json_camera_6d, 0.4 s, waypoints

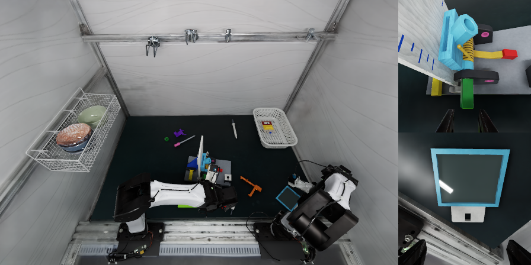R 489 316 745, 1 65 76, 77 -49 41, 86. L 31 237 781, -6 -14 99, 96 26 10, 28. Camera 862, -1 -65 -76
{"right": {"position": [0.489, 0.316, 0.745], "rotation": [-0.636, -0.582, 0.508, 0.772, -0.486, 0.410], "gripper": 0.086}, "left": {"position": [0.031, 0.237, 0.781], "rotation": [0.270, -0.955, -0.121, 0.961, 0.259, 0.101], "gripper": 0.028}}

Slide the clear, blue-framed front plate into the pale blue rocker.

{"right": {"position": [0.497, 0.362, 0.794], "rotation": [-0.619, -0.601, 0.506, 0.785, -0.477, 0.394], "gripper": 0.086}, "left": {"position": [0.031, 0.237, 0.781], "rotation": [0.271, -0.955, -0.120, 0.960, 0.260, 0.101], "gripper": 0.028}}
